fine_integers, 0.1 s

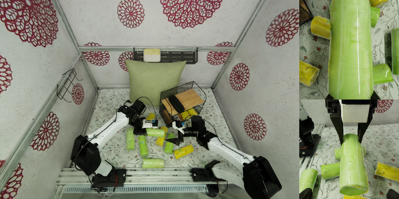R 202 -56 183, 9 96 -27, 99 -10 -2, 93. L 218 80 164, -6 -44 -89, -100 8 3, 38. Camera -115 61 898, 63 -1 -78, -1 -100 0
20171,-5618,18251,-15000,-13290,-11142,9252,21814,8038,16425,18766,-20114,4092,3813

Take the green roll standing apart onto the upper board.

21352,-3862,18499,-14920,-13208,-11503,9303,22249,7359,17020,18475,-20100,4601,0
